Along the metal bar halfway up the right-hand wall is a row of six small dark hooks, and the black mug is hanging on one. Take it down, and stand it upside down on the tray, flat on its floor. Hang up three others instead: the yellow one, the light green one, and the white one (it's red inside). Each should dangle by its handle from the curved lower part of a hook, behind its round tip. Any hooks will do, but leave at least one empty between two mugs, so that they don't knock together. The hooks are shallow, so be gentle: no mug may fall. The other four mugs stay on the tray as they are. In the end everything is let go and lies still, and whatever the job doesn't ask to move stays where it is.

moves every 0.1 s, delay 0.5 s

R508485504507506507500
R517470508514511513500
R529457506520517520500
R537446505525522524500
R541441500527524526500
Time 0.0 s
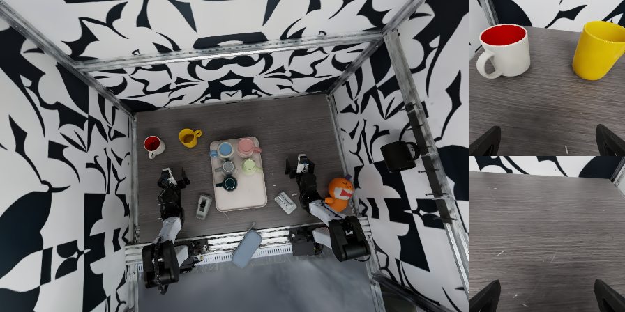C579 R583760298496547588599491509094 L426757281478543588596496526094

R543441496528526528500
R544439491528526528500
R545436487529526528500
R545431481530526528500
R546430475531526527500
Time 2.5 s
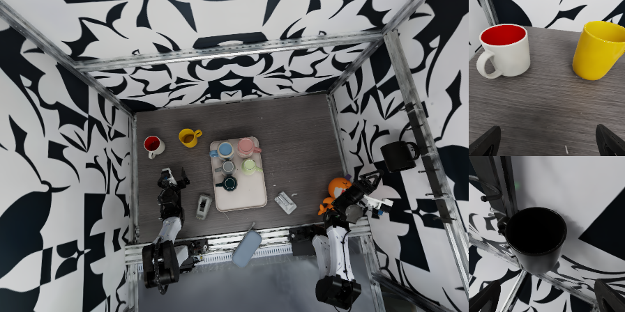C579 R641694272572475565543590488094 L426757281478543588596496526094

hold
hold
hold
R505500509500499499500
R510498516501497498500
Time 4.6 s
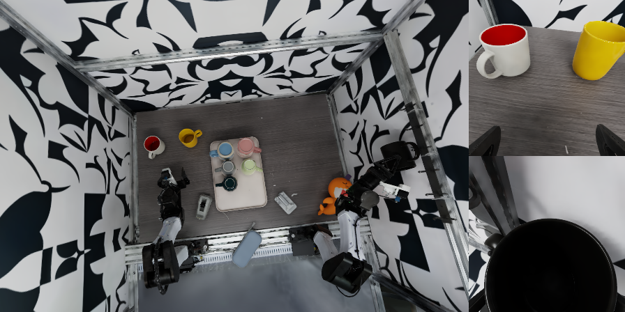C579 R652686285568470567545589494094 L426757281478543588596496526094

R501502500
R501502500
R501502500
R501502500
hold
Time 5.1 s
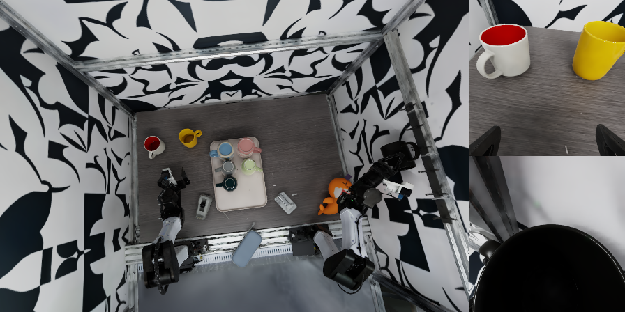C579 R654685287568470566545589494094 L426757281478543588596496526094

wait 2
R500501500500500500469 L511494501502504499500
R500501500500500500469 L523487501504508499500
R500500500500500500483 L534479500506512498500
R500501500499500501483 L541473499508514498500
R500502500499500501483 L536475499507513498500
R500500500 L536478497506512498500
R499497500 L537480495505512498500
R499495500 L539480494506512498500
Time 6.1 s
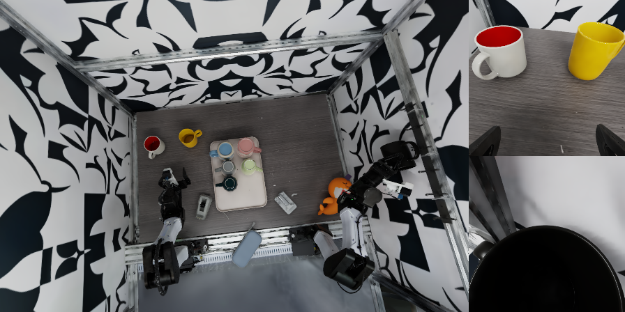C579 R654685287569470566545589493081 L429755282481541589597495522094

R499492500 L539478494506513498500
R499487499500500499490 L538478494506512498500
R499484498 L536478493506512498500
R499484497 L537477493506512498500
R499485496503501499490 L536476493506511498500
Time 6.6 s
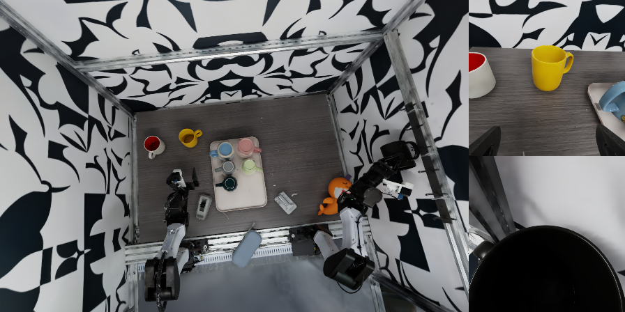C579 R654685287569471566545589493081 L444745282497531595600493505094

R499485496503501499490 L537475494506511499500
R499485495504502499490 L536472495506510499500
R499485495504502499490 L535468497507509499500
R500485495504502499490 L533463499508509498500
R499485495504501498490 L533460500509508498500
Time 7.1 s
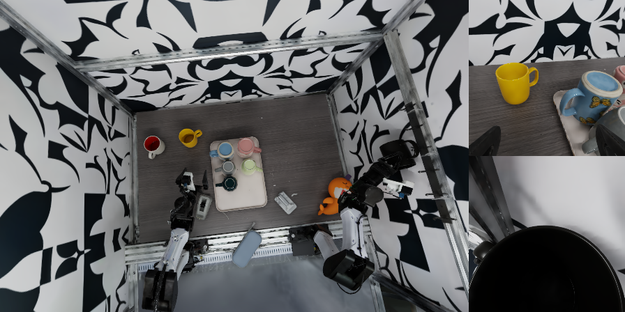C579 R654686288568473568544589491081 L459736280513523596599493488094

R499486495504501498490 L533460500508508498500
R499487495504501498490 L534461500508508498500
R499487495504501498490 L534460500508507498500
R499489496504501498490 L533461499508507499500
R498491497503500498490 L533463499508507499500
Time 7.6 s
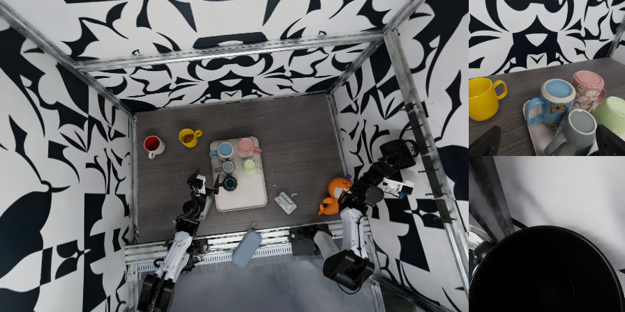C579 R654685288568474568544589491081 L475728277529516594596493471094

R498494499 L533465499507507499500
R498494499 L535467499506507499500
R498495500 L535467499506507500500
R498496500 L535467498507507499500
R498497500 L535468498507507499500
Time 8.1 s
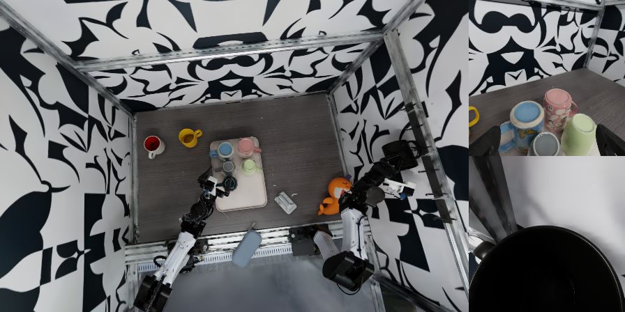C579 R655684287570473566544589491081 L490716276542507590591493458094

R499498500 L535469497506507499500
L536466496507508498500
L535465495507508498500
L532469495507507498500
L522478497505504499500
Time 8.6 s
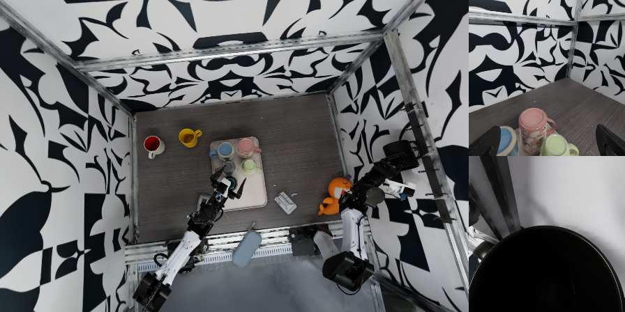C579 R655682287570471565544589493081 L505705274553500585585495447094

L517484505504502499500
L515487512
L516486515
L514485513503500499500
L510483508504500498500
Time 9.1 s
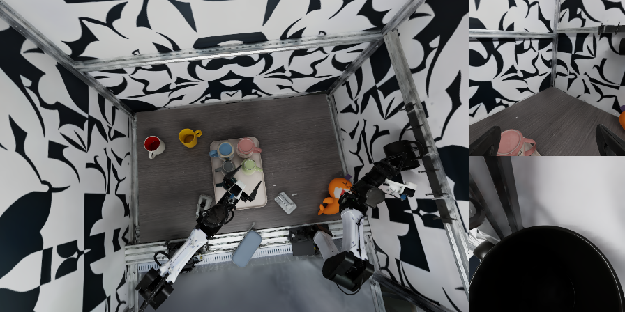C579 R654682287570470565545589493081 L519696272562494578578496438094

L508484507504500498500
L508487507503500499500
L508487509503500499500
L508486509503500499500
L508487509503500499500
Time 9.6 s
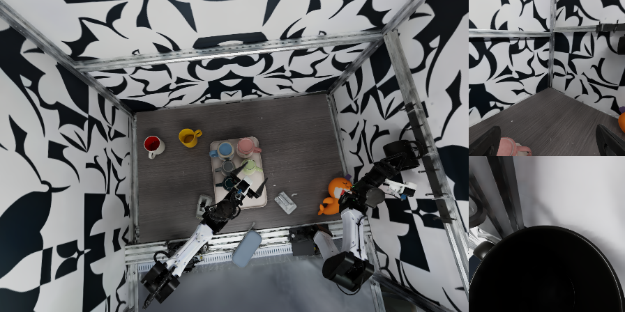C579 R654682287569470566545589493081 L525696275563495578577497437094

L507489508503500499500
L505491506
L503491504
L502488502503500499500
L502488502503500499500
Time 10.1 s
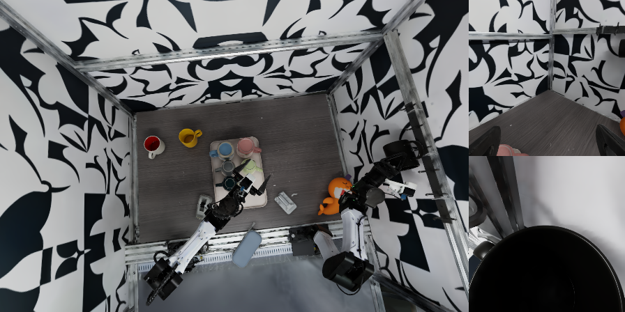C579 R654682287569470566545589493081 L527694278563494577577497437094

L502488502503500499500
L502490502
L501495501
hold
hold
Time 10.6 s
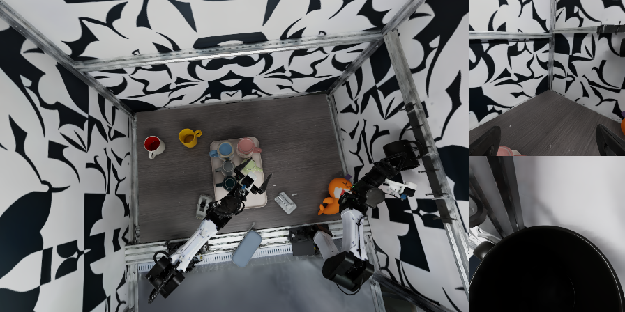C579 R654682287569470566545589493081 L528694279563495577577497437094

hold
hold
hold
R495500498500501501490
R491499496499503501490
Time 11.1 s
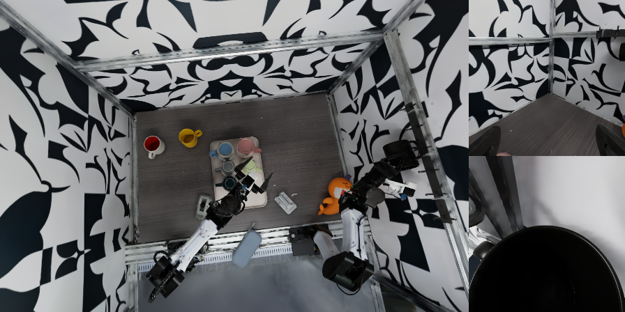C579 R654682287569470566545589493081 L528692279563493577577498437094

R484499495499503501490
R481501495498504501490
R466511504495496502490
R454521513491489502490
R444527519486478503490
R442532522482470503490
R441534523480465504490
R437535525479461506490
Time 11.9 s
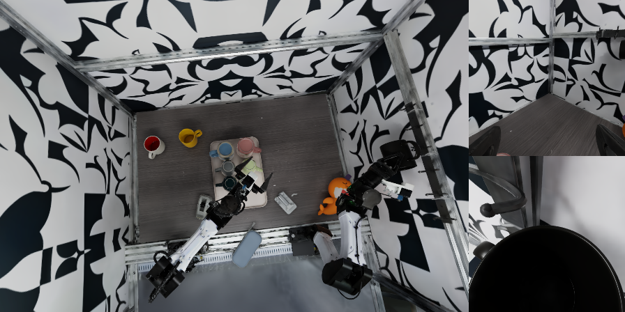C579 R648678286568469566546589495081 L528692279563492577577498437094

R432535526477458507490
R430530523477457508490
R429523517478457509490
R429519511479458509490
R429517507479458510490
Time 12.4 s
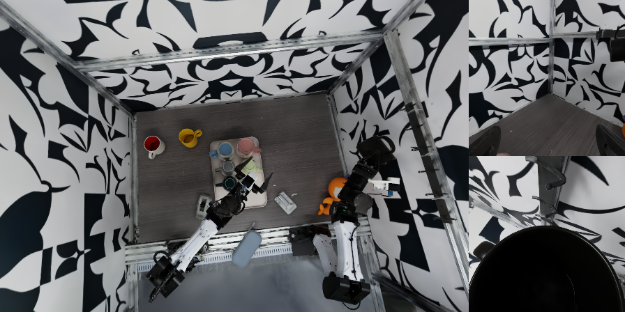C579 R627679290545476586547588500081 L528692279563492577577498437094

R430519505478459510490
R430521503476459510490
R431521500475459510490
R431519497476459510490
R432517494477459509490
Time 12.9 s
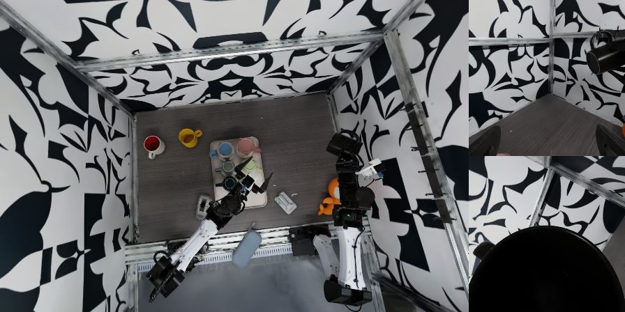C579 R602684296496501600541591501081 L528692279563492577577498437094

R433516492478460509490
R433515491478460508490
R436516490480461508490
R438517489481463507490
R445519488482467507490
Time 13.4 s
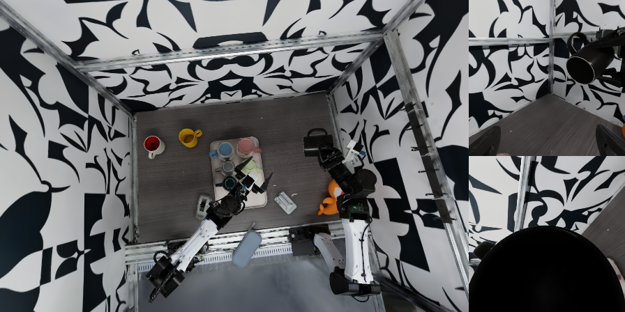C579 R578685298448521583533594497081 L528692279563492577577498437094

R451519487484471506490
R460518487486477505490
R466517488488481504490
R477514490490486503490
R487512492492491502490
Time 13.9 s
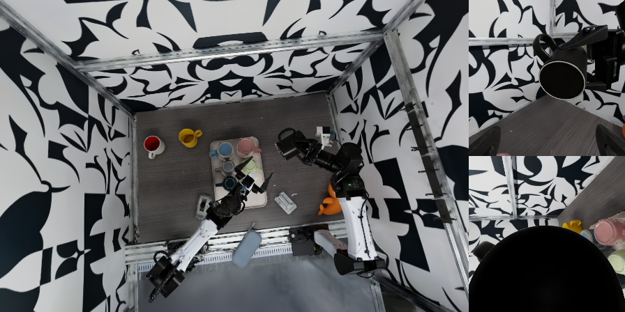C579 R554686298416528546528596492081 L528692279563492577577498437094

R494511493492494502490
R495511494493495501490
R495511494493495501490
R495511494493495501490
R496510495494496501490
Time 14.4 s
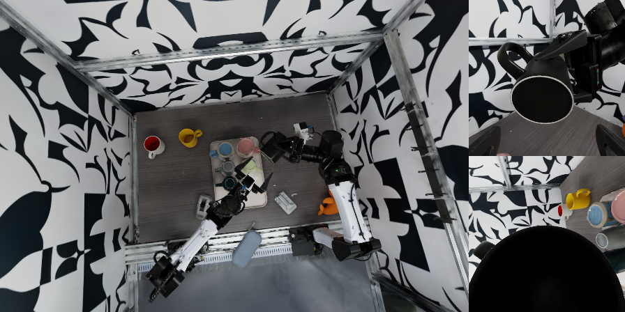C579 R541689296407528523526596490081 L528692279563492577577498437094

R497508497495497501490
R498504497497498501490
R499502498
hold
hold
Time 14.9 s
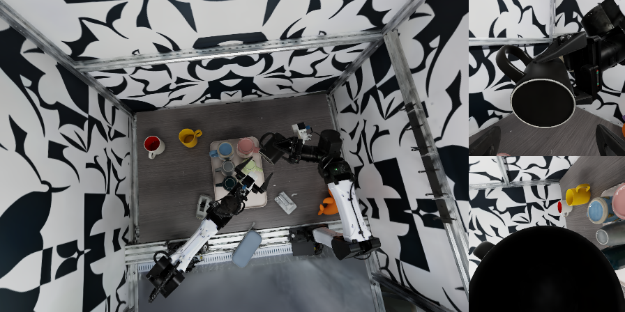C579 R540690295406528520526596488081 L528692279563492577577498437094

hold
R500502500
hold
hold
R500502501
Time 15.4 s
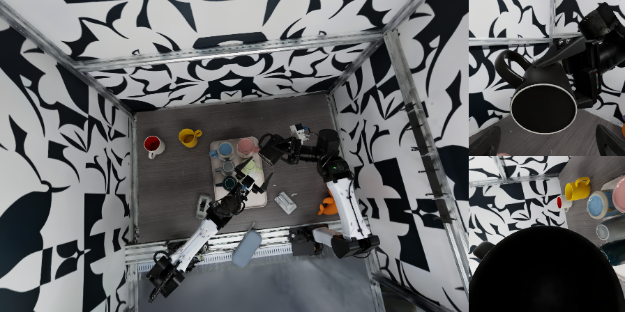C579 R539691295405528517526596485081 L528692279563492577577498437094

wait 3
L505501509
L511503518501501499500
L517501525
L518499526
L511494518
L508490514
L507491513
L508493515
L506497513
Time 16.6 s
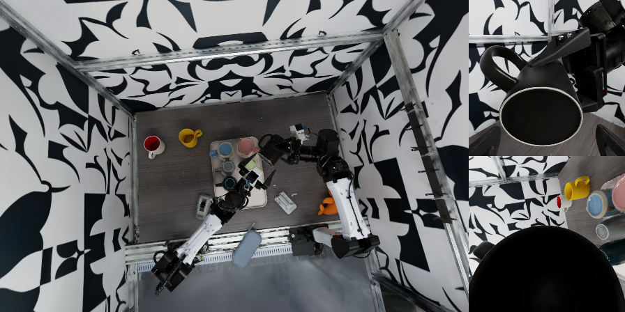C579 R539691294405528517526595485081 L533694284564493577577498436094

L504499511
L504498510
L504497511
L505499512
L505501512
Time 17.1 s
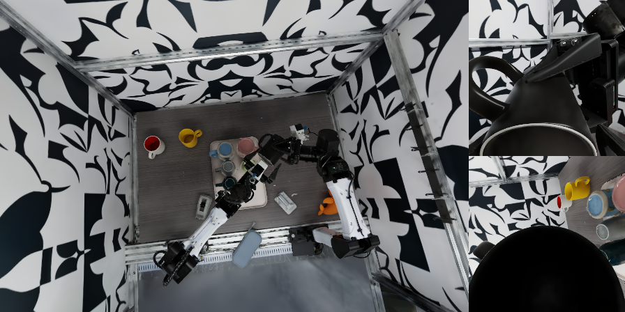C579 R539691295405528517526595485081 L538692290564491576576498435094

L503504510
L501505507
L499505505
L499505505
L499504505
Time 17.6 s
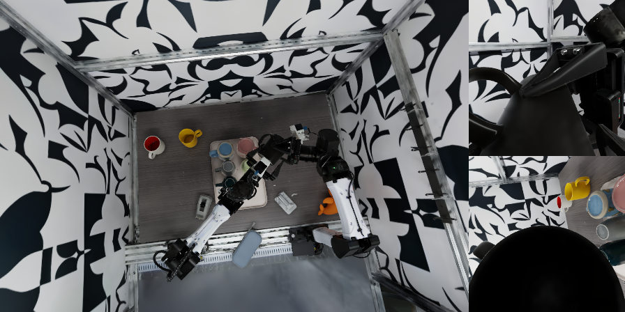C579 R539691295405528517526595485081 L539690292564489576576498435094

L499504504
L500502502
hold
hold
hold
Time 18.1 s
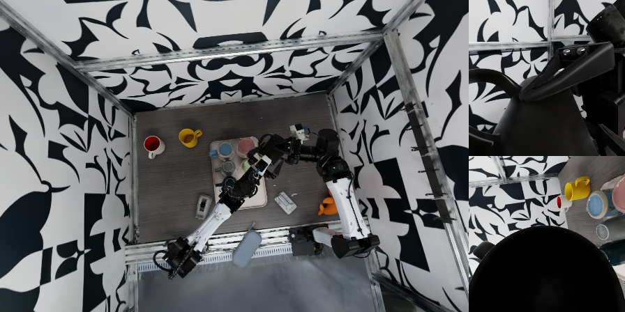C579 R539691295405528517526595485081 L540690293564490576576498436094

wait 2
L500500499500499500469
L500500499500500500469
L501499499500500500483
L501500498500500500483
L501500498500500500483
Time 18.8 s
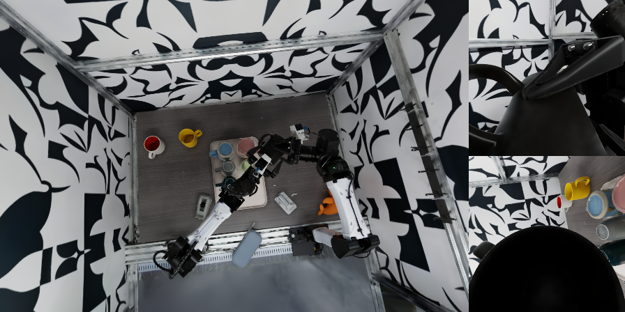C579 R539691295405528517526595485081 L540691294564491576577498436094

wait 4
R500500500500500500514
R500500500500500500514
R501500500500500500511
L499495500
L499495500
L499495500
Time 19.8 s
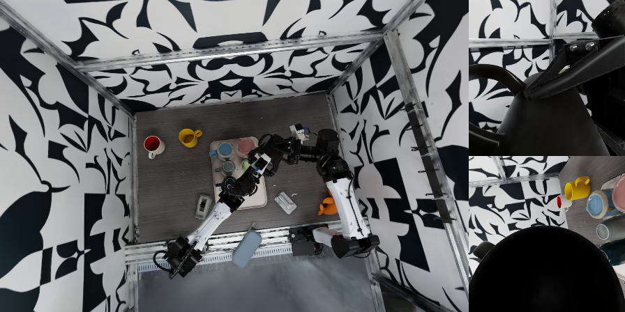C579 R539691295405528517525596485082 L539692294563492577577498436081

R501503495498499499500 L499496500
R501506491497497499500 L500496499
R512504486496497499500 L500495499
R523501483496497499500 L500495499
R538497486498500496500 L499494499
R548492491502503494500 L499493499502500498490
R549502492507505486500 L499493499502500498490
R548519491507507478500 L499493499502500498490
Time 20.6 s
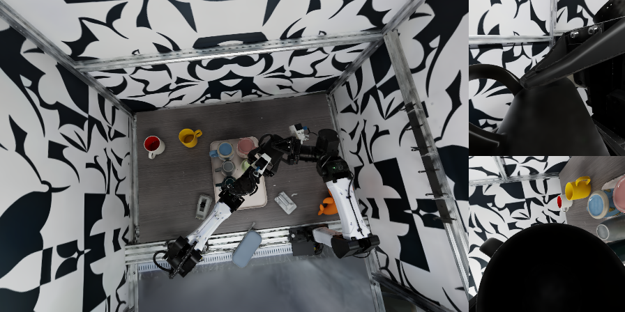C579 R539691294405528515526596486094 L540693295563494577577498436081

R532541488506504468500 L499493499
R520552485506502461500 L499494499
R501554484507495457500 L499495499
R490557485507491455500 L500496499
R479560490505487455500 L500497499
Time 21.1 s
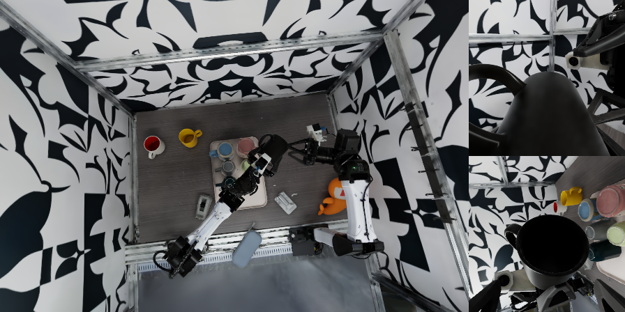C579 R555688294408532522531595491094 L540693295564494577577498436081

R474565495504486454500 L504495496501503499490
R482551497501489466500 L511494490502506499490
R492531499500493480500 L512498490500506501490
R497509497501495491500 L515502488499507502490
R496501496501495495500 L515502488499508502490
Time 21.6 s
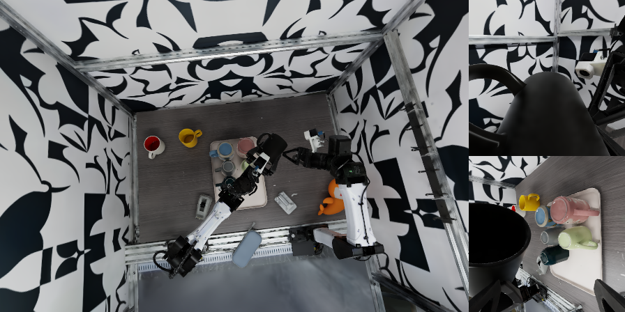C579 R556702290428564526567574505094 L537693296560493580580498440081

R494501495501496497500 L514501489500507502490
R492501495500496498500 L513501490500507502490
R491501496500496499500 L512501491500506501490
R491500495500495500500 L512500491500506501490
R490500495500495500500 L512500491500506501490
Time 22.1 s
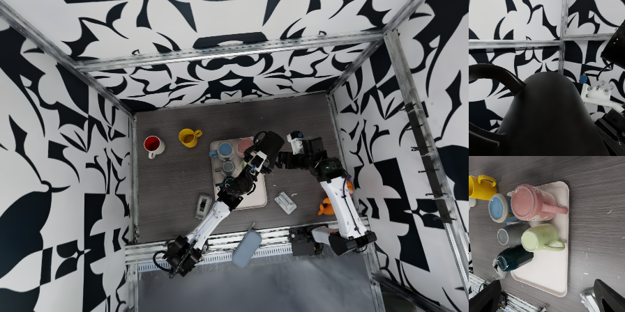C579 R552717290451584522587548512093 L535691298558490581581497442081

R490500495500495500500 L512500491500506501490
R490500495500496501500 L512500491500506501490
R490500495500496501500 L512500491500506501490
R490500495499496501500 L512500491500506501490
R490500495499496501500 L512500491500506501490
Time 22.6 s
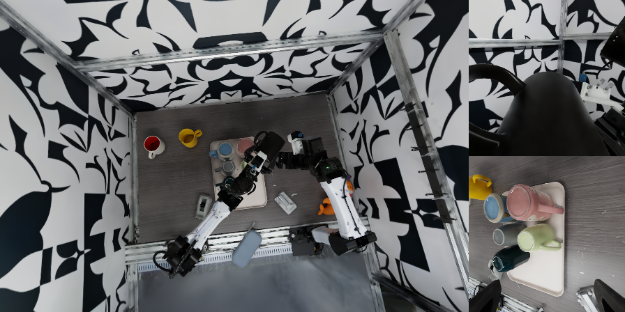C579 R553717290453585523588545512093 L536692297558491581581497442081

R490500495500496501500 L512500491500506501490
R490500495500496501500 L512500491500506501490
R489500495499496501500 L505517491494506512490
R490500495499496501500 L497535492487505523490
R489499496500495501500 L485543489482504531490
R489497499501496502500 L474548488479503536490
R492497502502498503500 L466553482476503538490
R497497505 L460553477474503539490
R501497507 L457550469473503538490
R504499507 L455544462473504537490
R504499506500503500500 L457540455473505535490
R504499506501503499500 L459541448471507535490
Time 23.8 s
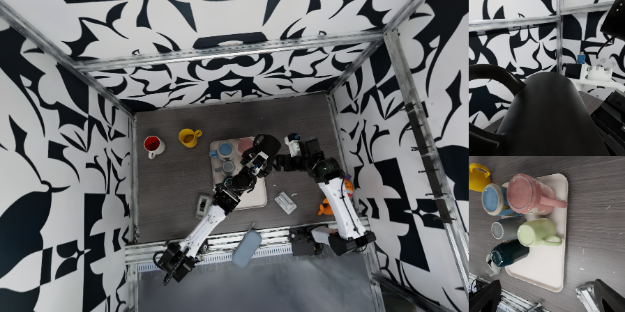C579 R550718287453586519588544516093 L532697294560513579579507439081

R504501504 L467542444470509535490
R506506496497502497500 L468539448472508535490
R507508492495501497500 L471543457474507536490
R507508491495501497500 L472554461473506539490
R507508491495500497500 L478566464473506540490
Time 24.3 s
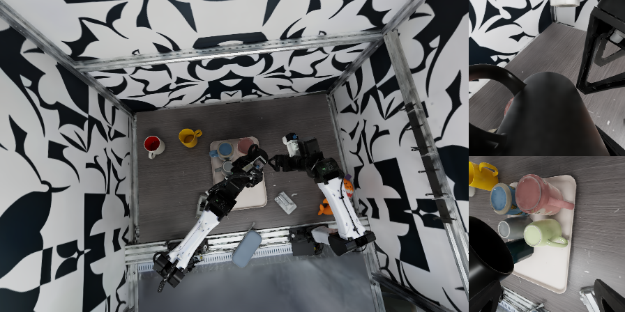C579 R548716289450584521586547519093 L523712283551558563569516429081

R505507492496500497500 L482569468475506539490
R504506494497500498500 L483570476480505535490
R502504497 L481568484484503532490
R501503498 L475559494490500526490
L471551501494499522490
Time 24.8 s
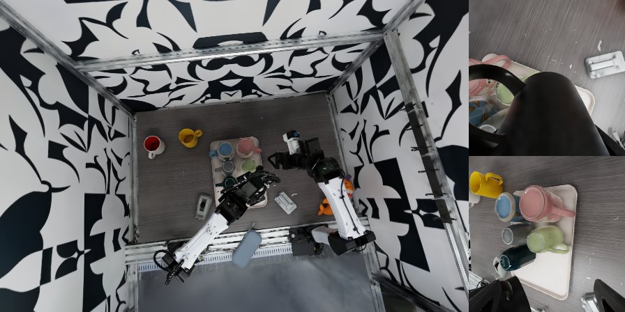C579 R548715290449583523586548518093 L526722262539587530549508413081

L465540504496497518490
L461538503497497518490
L460532503497497518490
L461525504497496517490
L462518507498496516490
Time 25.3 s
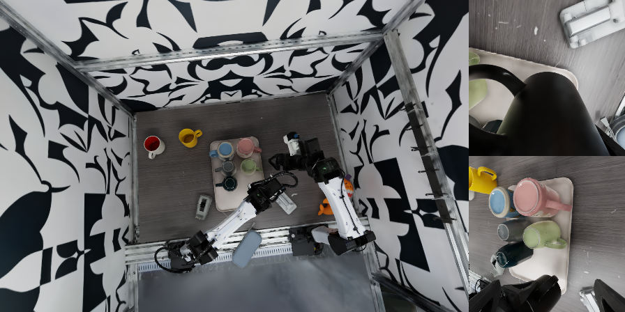C579 R549717289451585520587546516093 L534747251516599504536498407081

L462515506499496515490
L462515505498497516490
L461515505498497516490
L463512505498497515490
L468509503499497514490
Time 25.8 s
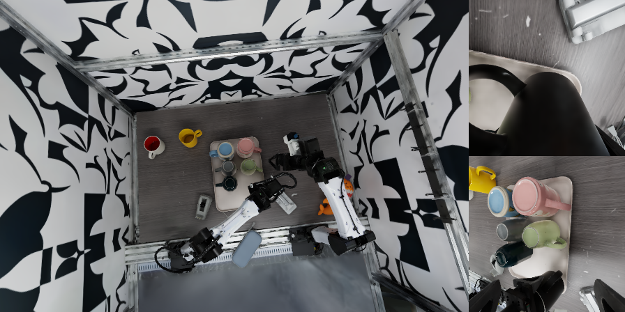C579 R549717289451585520587546516093 L534754250514599502535497407081

L477506499499499511490
L486503495499500507490
L493501495499500504490
L497500496
L500498498
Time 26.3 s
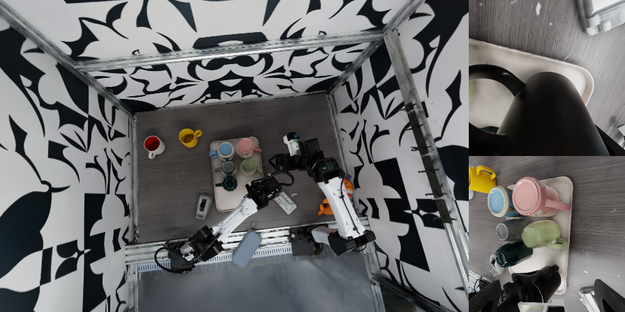C579 R549717289451585520587546516093 L529757252509600502538499407081

L502498499
L502498500
L502498500
L502499501
L502498501
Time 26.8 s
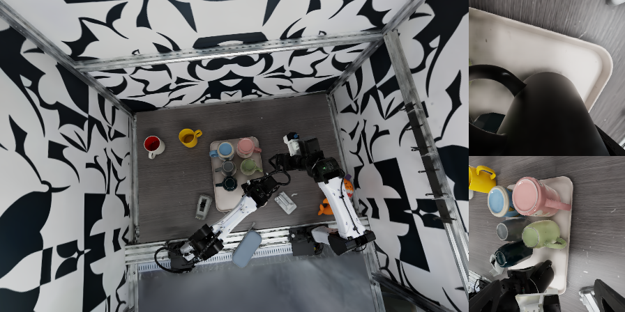C579 R549717289451585520587546516093 L524758251500600501539501408081

L502498501
L502499500
L502499500
L502499501
L502503502501500498490
L503507503502500497490
L502509503502500497490
L501510502
L500508502
L501506502
L500507500500500499490
L499508499
L498508499
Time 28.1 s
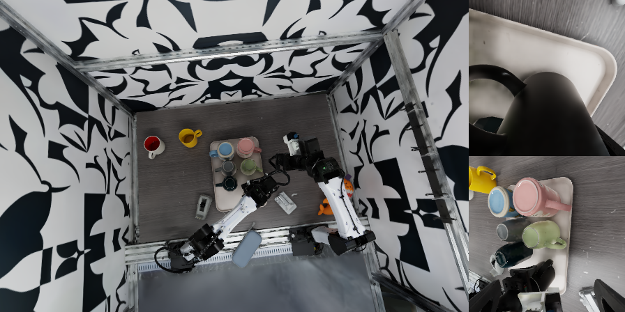C579 R549717289451585520587546516093 L524760252501600502539502408081

L499508499
L499508498
L499508498
L499508499
L498508499
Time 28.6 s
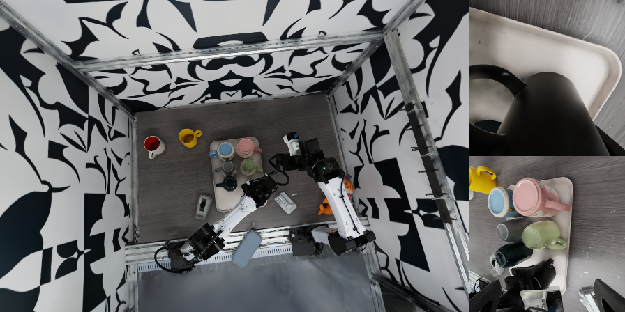C579 R549717289451585520587546516093 L524762252501600502539502408081

L499507499
L499507499
L499508499
L499507499
L499507499
L499507499
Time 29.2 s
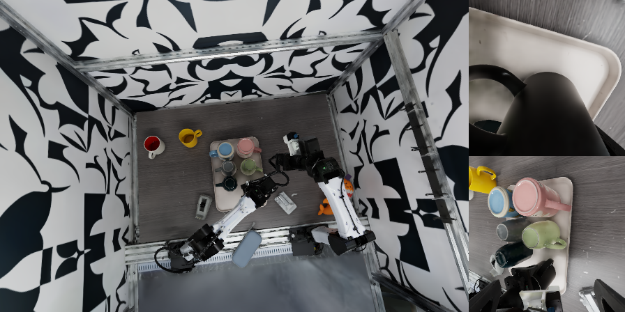C579 R549717289451585520587546516093 L524762251502600503539502408081

L499507499
L499507499
L499507499499501502514
L499507499499501502514
L499507499499500502512
L499504499
L498501498
L498499499
L495498496498500502500
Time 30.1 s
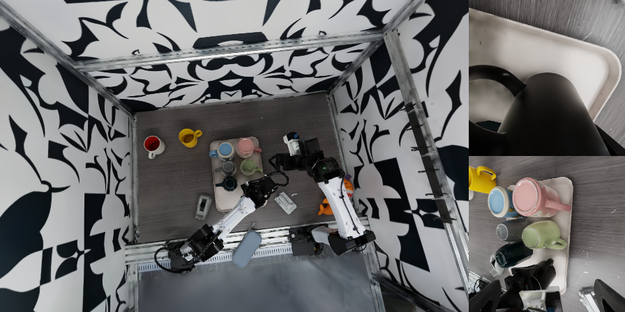C579 R549717289451585520587546516093 L524763252503600504539502408093

L492499494497500504500
L490487492496501504500
L490476491496501505500
L496456498500502501500
L501440505504503497500
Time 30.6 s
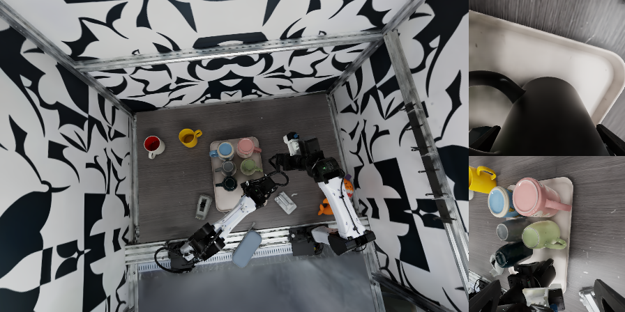C579 R549717289451585520587546516093 L524764252502600503539502408093

L487431512508502494500
L469426515512501493500
L447429523515494492500
L436435530518489492500
R503501501501501497500 L430453535518483493500
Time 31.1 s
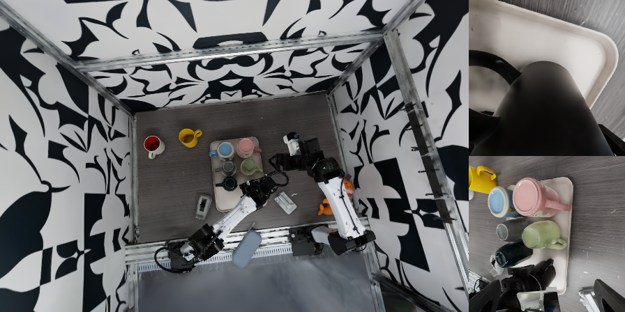C579 R549717289451585520587546516093 L522759250498600500538500408093

R507503502501501495500 L432467539518479493500
R499509500503498488500 L434476543518475491500
R491515498504495481500 L436477547520473490500
R473523493505488474500 L438474550522471488500
R460528491505483469500 L439473552524469487500
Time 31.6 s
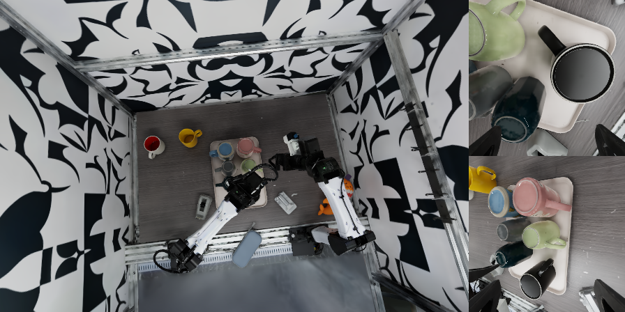C579 R549717289451585520587546516093 L508736258507599514546509412093

R449531493507481470500 L439473551524469487500
R445531494510481472500 L438474549524469487500
R459535499509486478500 L443474544523473488500
R473537504508490483500 L449474540522476488500
R492538510505496488500 L460475532520482490500
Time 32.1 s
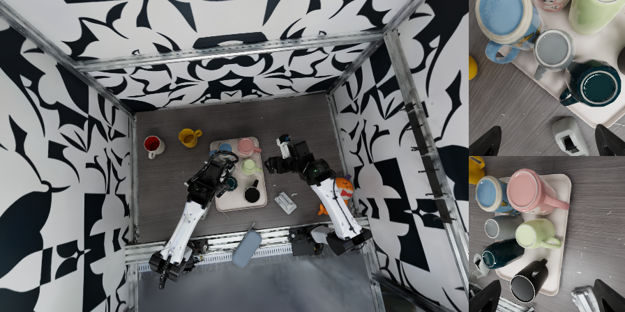C579 R543721286463591521591532526093 L479731272507595532575517435093

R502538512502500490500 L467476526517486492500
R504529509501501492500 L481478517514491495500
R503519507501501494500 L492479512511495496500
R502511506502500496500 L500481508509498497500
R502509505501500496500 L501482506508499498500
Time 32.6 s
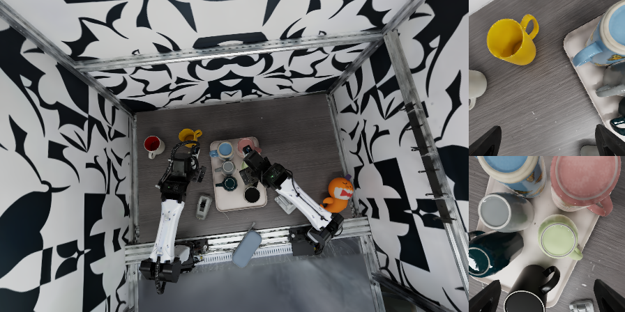C579 R522733281481596520586507550093 L453729287499587550595517472093

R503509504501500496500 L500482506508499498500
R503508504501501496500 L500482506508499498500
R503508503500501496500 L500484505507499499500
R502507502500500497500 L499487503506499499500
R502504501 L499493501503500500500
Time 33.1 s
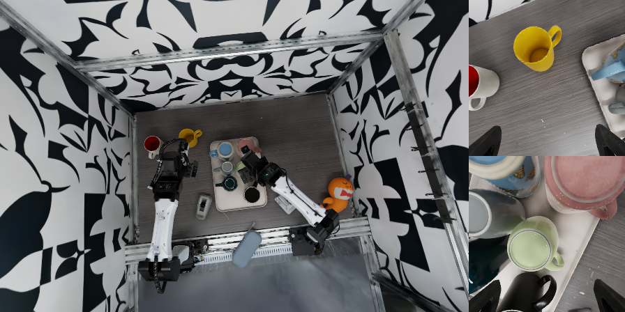C579 R522740282485597521586503551093 L446728290498583555597514482093

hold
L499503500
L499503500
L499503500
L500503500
